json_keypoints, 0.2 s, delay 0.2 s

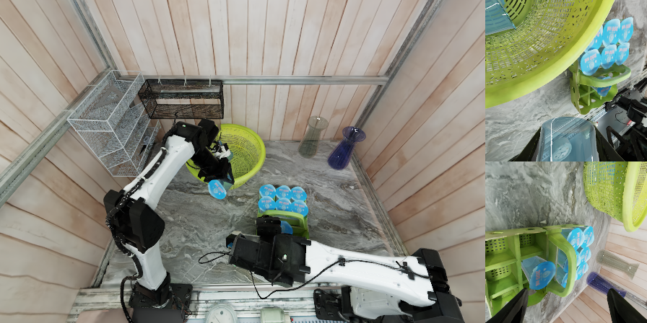R 172 -31 197, 71 2 -71, 71 4 71, 77. L 326 107 224, -6 -49 -87, -15 -86 49, 43. Camera -51 28 799, 63 4 -77, 6 -100 0
{"right": {"points": [87.1, -33.8, 281.4, 137.7, -32.7, 162.2, 206.4, -29.2, 231.2]}, "left": {"points": [333.3, 166.0, 328.3, 321.0, 80.1, 239.5, 330.5, 134.5, 208.3]}}

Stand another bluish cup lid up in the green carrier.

{"right": {"points": [78.2, -18.3, 283.1, 137.4, -42.8, 169.4, 200.6, -4.7, 240.0]}, "left": {"points": [295.8, 99.2, 325.2, 300.7, 56.4, 212.8, 301.1, 75.6, 207.2]}}
